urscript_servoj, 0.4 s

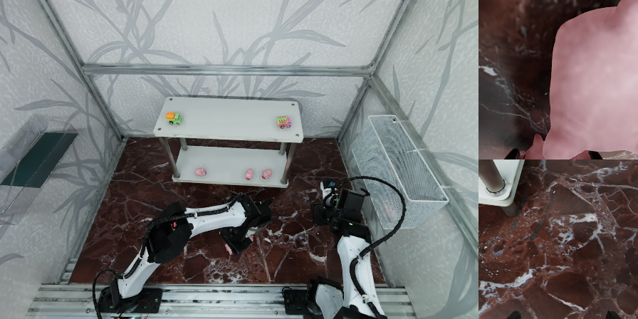R joints -17 55 37 -30 -16 -16, 278 -345 139, 69 6 -72, 8 -100 0, 53. L joints -61 130 101 -76 3 -11, 169 -25 20, -17 21 -96, -77 -63 -1, 43. Camera -110 -52 894, 62 0 -78, 1 -100 0
servoj([-0.3011, 0.9586, 0.6478, -0.5270, -0.2718, -0.2772]) # right
rq_move(107) # right
servoj([-1.0634, 2.2649, 1.7672, -1.3351, 0.0437, -0.1902]) # left
rq_move(134) # left

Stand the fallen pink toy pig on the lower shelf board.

rq_move(105) # right
servoj([-0.9828, 1.9450, 1.4799, -1.0011, -0.0439, -0.2837]) # left
rq_move(146) # left
